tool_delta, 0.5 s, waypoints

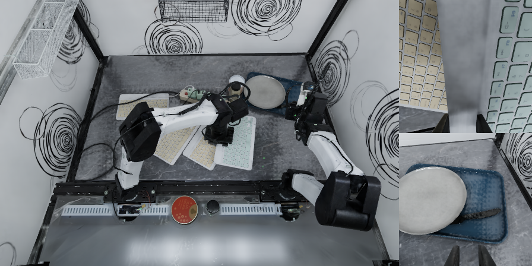R 383 715 489, 15 57 81, 98 -1 -18, 22. L 73 765 340, 9 99 -6, 98 -10 -20, 26. Camera 854, -1 89 45, 100 1 0

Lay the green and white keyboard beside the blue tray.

R500500500500500500501 L528613540495510458488
